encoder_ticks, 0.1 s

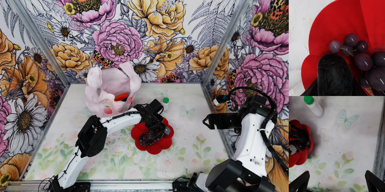R joints -39 79 79 -77 -28 -42, 258 -403 223, 47 24 -85, 17 -97 -18, 94. L joints -52 135 112 -39 11 79, 330 -158 44, 14 -46 -88, -70 58 -42, 50. Camera -63 -60 797, 64 -1 -76, -1 -100 0
1609,2942,2947,1171,1731,1571,94,1462,3589,3324,1606,2169,2943,50

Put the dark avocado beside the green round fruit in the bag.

1609,2942,2947,1171,1731,1571,94,1463,3583,3342,1579,2170,2939,45
